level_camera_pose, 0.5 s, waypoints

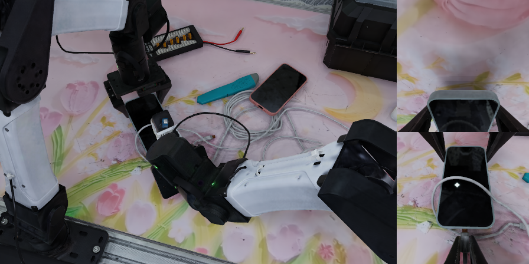R -63 677 355, -35 66 67, 88 0 47, 9. L -127 675 484, 4 99 -10, 90 1 44, 73. Camera 720, -1 85 52, 100 1 0
R484669339465566567588500547009 L468669371504599490590501544073

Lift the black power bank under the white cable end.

R482665343462560570589503545000 L467669368509598484589499546032
